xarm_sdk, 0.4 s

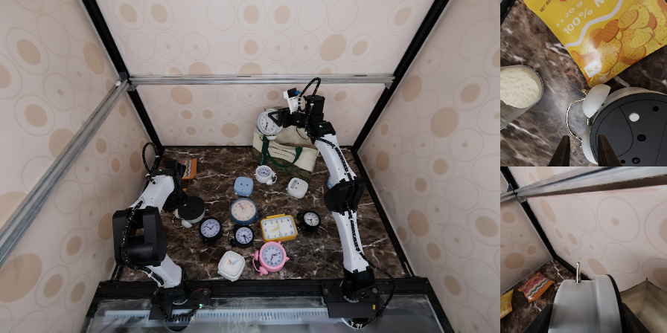R 624 -53 338, 62 76 -20, 71 -65 -26, 56. L 299 373 98, 6 24 -97, 68 -72 -13, 23. Camera -123 68 882, 64 -2 -77, -1 -100 1
right.set_servo_cartesian([624.0, -53.4, 337.9, -127.2, -70.7, -3.4])
right.set_gripper_position(503)
left.set_servo_cartesian([298.9, 373.3, 98.3, -172.1, -11.9, 41.5])
left.set_gripper_position(211)

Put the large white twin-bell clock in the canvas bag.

right.set_servo_cartesian([631.1, -60.9, 309.2, -130.8, -69.6, -1.1])
right.set_gripper_position(139)
left.set_servo_cartesian([261.0, 376.6, 83.5, -164.8, -5.5, 41.8])
left.set_gripper_position(213)
